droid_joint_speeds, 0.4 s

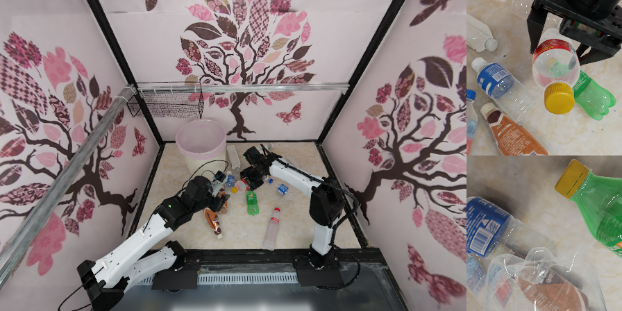R joints 38 110 92 -55 -13 94, 321 -10 139, 11 36 -93, -79 -53 -30, 58. L joints -43 52 53 -38 0 -1, 213 104 249, 58 -53 -62, -67 -74 1, 55. Camera -125 54 897, 64 0 -77, -1 -100 -1

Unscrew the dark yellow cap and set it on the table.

[0.04, 0.00, 0.00, -0.01, -0.01, 0.12, 0.46, 0.01, 0.00, 0.00, 0.01, 0.01, 0.01, 0.39]
